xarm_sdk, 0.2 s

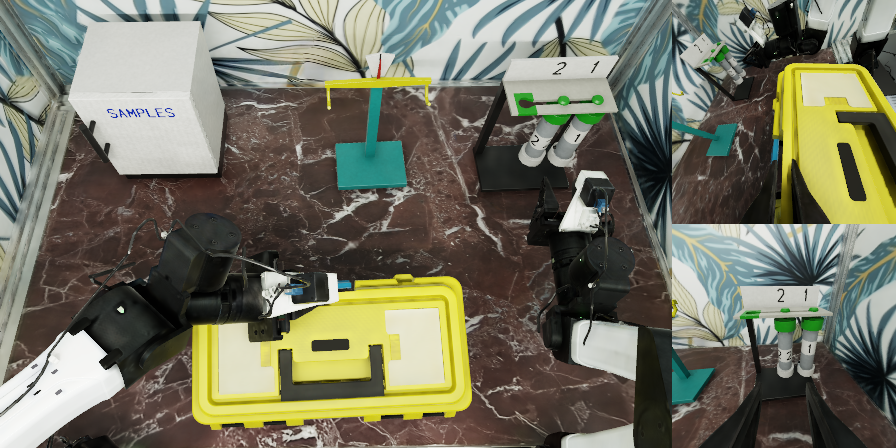R 405 -350 160, 100 -8 -5, -8 -100 0, 44. L 213 14 219, 20 -83 -52, -96 -7 -26, 13. Camera -3 -2 843, 45 0 -89, -1 -100 0
right.set_servo_cartesian([404.6, -350.4, 160.0, -174.3, -87.2, -10.1])
right.set_gripper_position(397)
left.set_servo_cartesian([213.2, 14.3, 219.3, -153.0, -54.4, -108.3])
left.set_gripper_position(117)

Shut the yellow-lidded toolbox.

right.set_gripper_position(399)
left.set_servo_cartesian([214.3, 11.7, 212.1, -169.1, -59.6, -98.9])
left.set_gripper_position(0)
